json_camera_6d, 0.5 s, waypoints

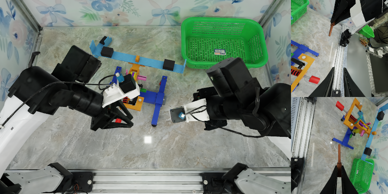R 131 34 571, -41 10 91, -18 -98 3, 9. L -46 62 536, 76 43 48, 10 66 -75, 23. Camera 844, -1 -39 -92
{"right": {"position": [0.131, 0.034, 0.571], "rotation": [-0.896, 0.152, -0.416, -0.178, -0.984, 0.026], "gripper": 0.009}, "left": {"position": [-0.046, 0.062, 0.536], "rotation": [0.639, -0.615, -0.462, 0.095, 0.659, -0.746], "gripper": 0.023}}

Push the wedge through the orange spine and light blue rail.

{"right": {"position": [0.132, -0.001, 0.604], "rotation": [-0.877, -0.167, -0.451, 0.057, -0.967, 0.248], "gripper": 0.000}, "left": {"position": [-0.046, 0.062, 0.536], "rotation": [0.639, -0.615, -0.462, 0.095, 0.659, -0.746], "gripper": 0.023}}
